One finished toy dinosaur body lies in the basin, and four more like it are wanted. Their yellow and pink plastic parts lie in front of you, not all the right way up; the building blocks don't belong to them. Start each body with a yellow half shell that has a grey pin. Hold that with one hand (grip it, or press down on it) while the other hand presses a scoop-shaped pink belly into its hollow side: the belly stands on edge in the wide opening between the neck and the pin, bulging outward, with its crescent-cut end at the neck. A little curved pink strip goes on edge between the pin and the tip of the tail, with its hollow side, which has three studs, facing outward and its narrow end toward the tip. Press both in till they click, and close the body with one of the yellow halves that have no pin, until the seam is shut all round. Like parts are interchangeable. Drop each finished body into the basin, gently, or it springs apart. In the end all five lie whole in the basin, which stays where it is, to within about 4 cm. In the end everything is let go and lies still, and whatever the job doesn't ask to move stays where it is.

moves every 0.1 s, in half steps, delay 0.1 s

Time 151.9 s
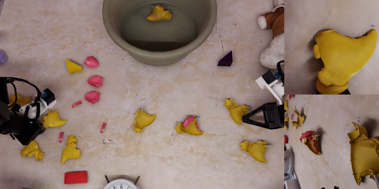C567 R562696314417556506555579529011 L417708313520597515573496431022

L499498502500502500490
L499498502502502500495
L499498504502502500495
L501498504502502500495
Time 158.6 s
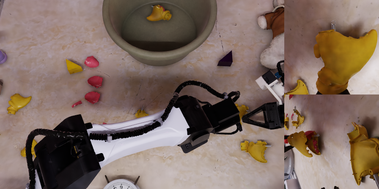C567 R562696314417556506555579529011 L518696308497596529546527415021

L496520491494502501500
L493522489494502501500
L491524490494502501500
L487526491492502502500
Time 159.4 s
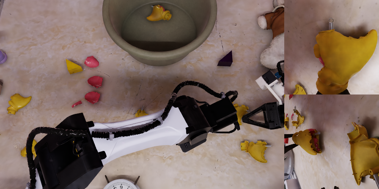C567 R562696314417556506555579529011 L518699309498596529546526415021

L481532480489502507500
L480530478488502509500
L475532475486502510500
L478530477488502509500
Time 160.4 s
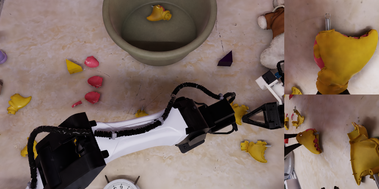C567 R562696314417556506555579529011 L517702309496596527546526415021

L485516483491502506500
L486514485491502506500
L488514484493502506500
L488512486493502506500
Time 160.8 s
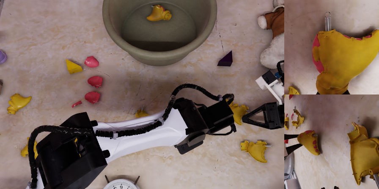C567 R562696314417556506555579529011 L516703308496596527545526415021

L488512486493502504500
R500500500500500500526 L472480480489502513500
R500500500500500500526 L456446472485502520500
R500500500500500500514 L459402484486502518500
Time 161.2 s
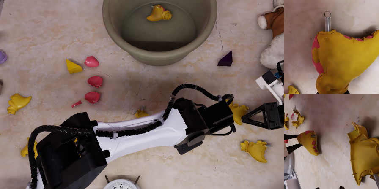C567 R562696314417556506555579529029 L514702307493597524544525414021

L475364508494502510500
L496342542
L499340560506500492500
L492364568507500494500
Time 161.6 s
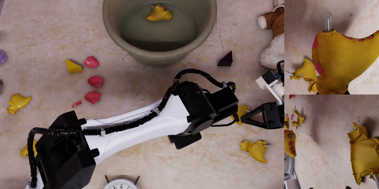C567 R562696314417556506555579529036 L512687308488598518542522412021

L486392567
L493416570507502496500
L502424574510502491500
R498480492486500493500 L508418591522502480500
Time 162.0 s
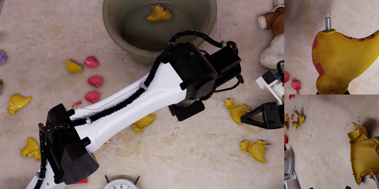C567 R562696314417556506555579529036 L513672319491598519544521413021

R494458485474500486500 L517410607530502470500
R470448489462496470500 L508414613533504467500
R443450494455494460500 L507416620536506464500
R422466493453498452500 L509424636538512462500
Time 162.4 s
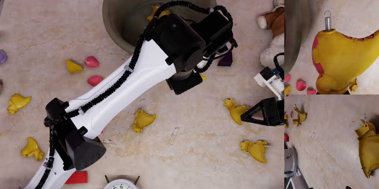C567 R559690314422563499561576524036 L513665334501596526546523414021

R419482491452508448500 L519414656544518454500
R422490493462518446500 L511424658543526456500
R422492501469524444500 L502442654538530464500
R418494508482530445500 L512456647540536469500
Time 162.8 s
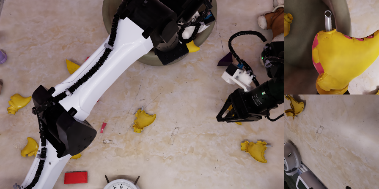C567 R543686311440577480576563514036 L509664354514593534544525414021

R414494520493534446500 L531456647546538470500
R407498523504540450500 L531498632540538480500
R401498531511544452500 L519530615532538490500
R388502537519550462500 L523532614537532493500
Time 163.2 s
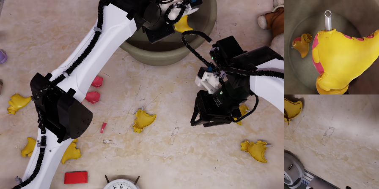C567 R527685308460589478591542506036 L507670373526589538532529410021

R377508543525556469500 L532524626545528489500
R363522539528560481500 L535526607543522489500
R350526534531560492500 L534522584540518488500
R372552524526552498500 L527524559532512490500
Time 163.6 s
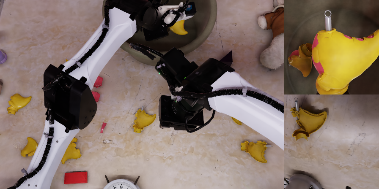C567 R507685306472596491596527494036 L507689385529587539519534408021

R395572518520544499500 L523528550526508489500
R442568523514534499500 L526498553528504487500
R471558526510526498500 L526492553527500485500
R488532528508518500500 L520488547523500486500
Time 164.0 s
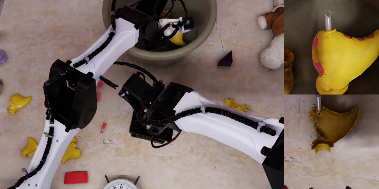C567 R494694304475597500595524481036 L508702386529588538514536408021

R488518526511512501500 L517482541520498489500
R489514523509510502500 L516472537518498489500
R491516521508508500500 L515472533516498492500
R492514518508506500500 L512470532516498492500
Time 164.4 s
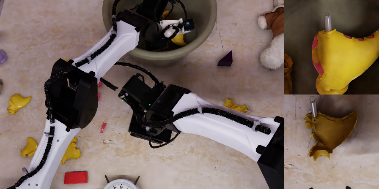C567 R493696305475597502594525477036 L509704388531586540514537408021

R492514518508506500500 L512470532516498492500
R493514514506504499500 L512472532516498492500
R496510509 L512472532515498492500
R497506505 L509472529515498492500
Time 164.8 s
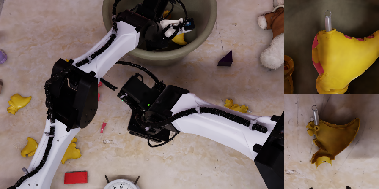C567 R493697307475597505594525476036 L509704388532585541515539409021

R496498501 L508472523511498493500
R496496501 L504472517509498496500
R498498499 L503476512507498496500
R498498499 L502478508
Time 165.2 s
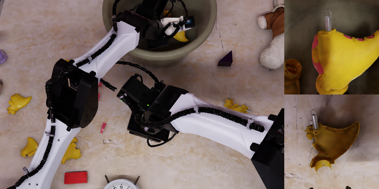C567 R493698307476597506594525475036 L510703391533583544516541410021

R498498499 L501482506
L499486502
L498488500
L498488500
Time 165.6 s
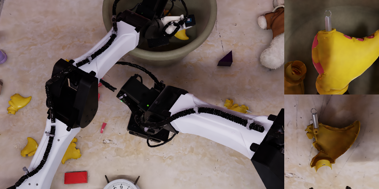C567 R493698307476597506594525476036 L510703392534582546516543411021

L498488500
L498488499
L500488498
L500488498
L500488500
L500488500
L500492500
